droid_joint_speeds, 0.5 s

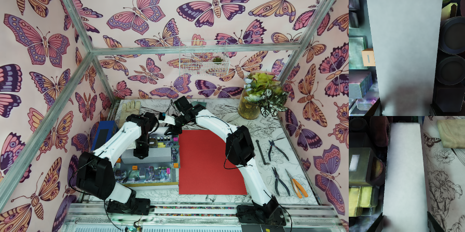R joints 42 136 124 -46 -35 -44, 361 154 127, -7 73 -68, 99 10 0, 48. L joints -18 83 67 -79 -9 -114, 216 261 131, -3 16 -99, 99 11 -1, 49. Camera -154 45 885, 63 7 -77, 7 -100 -4

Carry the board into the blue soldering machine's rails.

[0.01, 0.00, 0.01, 0.00, 0.02, 0.00, 0.97, 0.00, 0.00, 0.01, -0.01, 0.00, 0.00, 0.95]
